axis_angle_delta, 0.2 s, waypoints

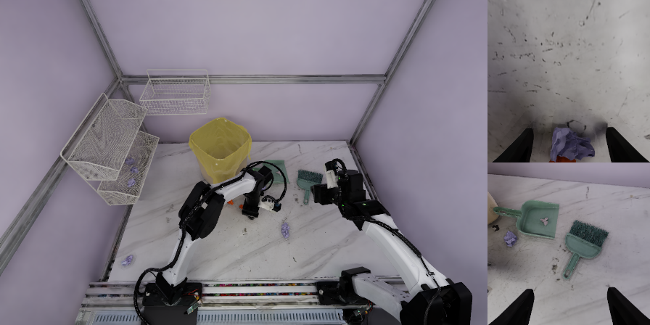R 325 -247 189, 74 13 -66, 17 -99 0, 72. L 318 10 17, -2 -6 -100, -96 29 0, 68. Camera -127 61 904, 63 -1 -78, -1 -100 0

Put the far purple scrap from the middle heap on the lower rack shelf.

right position: 0.1 0.0 0.0; rotation: -0.96 0.14 -0.23 0.4; gripper: 7.3
left position: 0.0 0.1 0.1; rotation: 0.65 0.76 0.01 0.6; gripper: 2.9
